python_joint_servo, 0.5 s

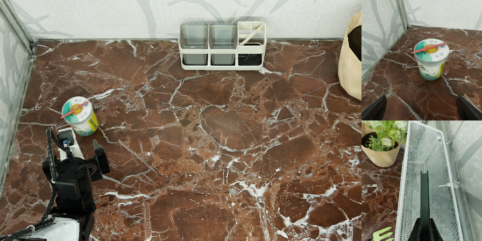R joints -47 81 104 -66 -21 -47, 280 -519 387, 73 -26 -63, -2 -93 36, 11. L joints -1 90 23 40 -23 -5, 377 348 91, 84 33 -42, 33 -94 -9, 94. Camera 0 -3 1043, 43 10 -90, 6 -100 -8
right.servo_j([-0.826, 1.412, 1.814, -1.146, -0.364, -0.819])
right.gripper.move(0.011)
left.servo_j([-0.023, 1.563, 0.409, 0.701, -0.407, -0.079])
left.gripper.move(0.094)

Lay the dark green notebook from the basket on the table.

right.servo_j([-0.483, 1.418, 2.173, -1.329, 0.026, -0.790])
right.gripper.move(0.000)
